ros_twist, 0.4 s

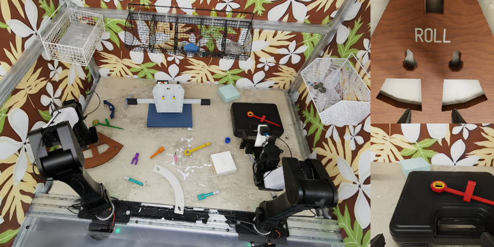R 354 -288 101, 98 6 -20, 6 -100 2, 95. L 253 434 51, 0 0 -100, 50 -87 0, 42. Camera -158 2 876, 57 2 -82, 8 -100 3

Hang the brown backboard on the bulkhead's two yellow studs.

right_twist: {linear: {x: 0.000, y: 0.000, z: 0.000}, angular: {x: 0.00, y: 0.00, z: 0.00}}
right_gripper: {position: 0.095}
left_twist: {linear: {x: 0.002, y: 0.001, z: -0.030}, angular: {x: 0.00, y: 0.00, z: -0.03}}
left_gripper: {position: 0.042}
